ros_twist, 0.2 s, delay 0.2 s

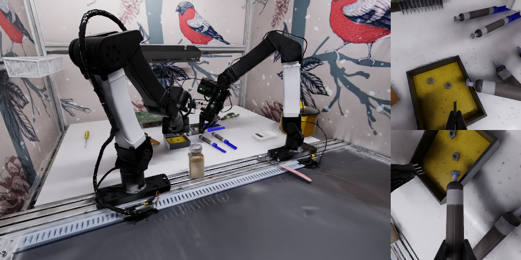R 229 -16 66, -6 53 -85, 59 -66 -46, 18. L 240 87 69, 67 -35 -66, -40 -91 8, 3. Camera -511 336 390, 85 -37 -37, -40 -92 0

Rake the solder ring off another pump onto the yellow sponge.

right_twist: {linear: {x: 0.002, y: 0.000, z: -0.003}, angular: {x: 0.00, y: 0.00, z: 0.00}}
right_gripper: {position: 0.000}
left_twist: {linear: {x: 0.000, y: -0.001, z: 0.002}, angular: {x: 0.00, y: -0.02, z: 0.02}}
left_gripper: {position: 0.000}
